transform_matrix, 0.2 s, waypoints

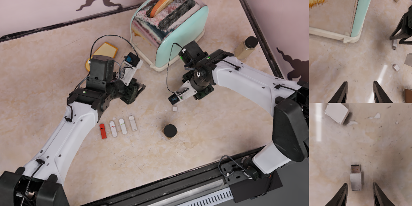R 326 -208 26, 3 1 -100, 96 28 3, 41. L 385 -11 91, 19 -66 -73, -81 -52 26, 39. Camera 164 7 750, 21 -8 -97, -30 -95 1
right matrix: -0.284 0.958 0.029 0.326 0.959 0.284 0.006 -0.208 -0.003 0.029 -1.000 0.026; gripper: 0.041
left matrix: 0.549 -0.814 0.190 0.385 -0.545 -0.521 -0.657 -0.011 0.634 0.257 -0.730 0.091; gripper: 0.039

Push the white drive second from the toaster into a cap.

right matrix: -0.285 0.959 -0.004 0.321 0.959 0.285 -0.012 -0.210 -0.010 -0.007 -1.000 0.014
left matrix: 0.549 -0.814 0.190 0.385 -0.545 -0.521 -0.657 -0.011 0.634 0.258 -0.730 0.091; gripper: 0.040
